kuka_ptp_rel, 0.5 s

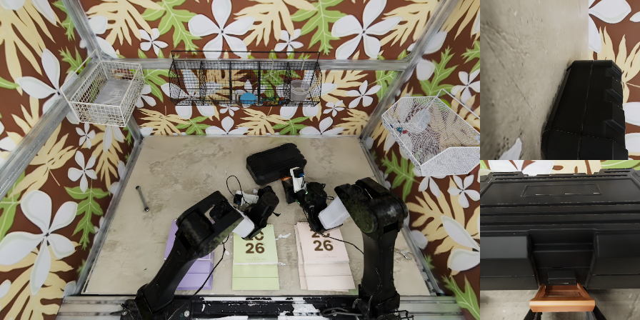R joints 18 125 40 67 -3 -1, 452 -141 28, 88 36 -33, 37 -93 -2, 35. L joints -50 133 65 45 -30 -104, 416 -59 25, 89 -29 -36, 35 -9 93, 12. Camera -45 62 795, 63 0 -78, 0 -100 0

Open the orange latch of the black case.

R: GRIP(0.0)
L: PTP_REL {A1 1.57, A2 0.53, A3 1.13, A4 -0.26, A5 1.48, A6 0.73}
L: GRIP(12.4)
